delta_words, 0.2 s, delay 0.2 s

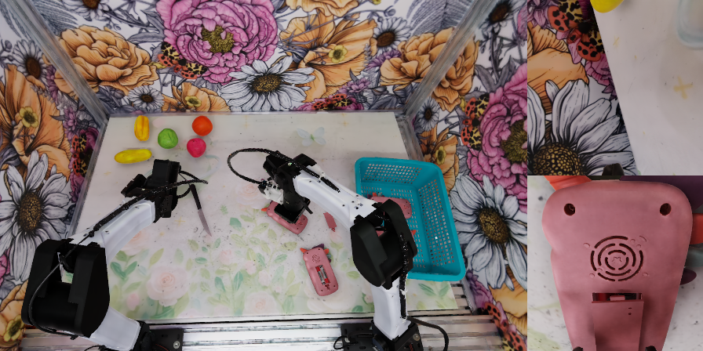R 95 797 297, 7 99 -7, 59 1 81, 35. L -374 733 349, -77 50 40, 43 86 -26, 0. Camera 843, 1 88 48, 100 -1 0

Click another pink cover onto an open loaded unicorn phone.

R left 3 up 6 away 4 tipaway 0 L right 0 tipaway 0
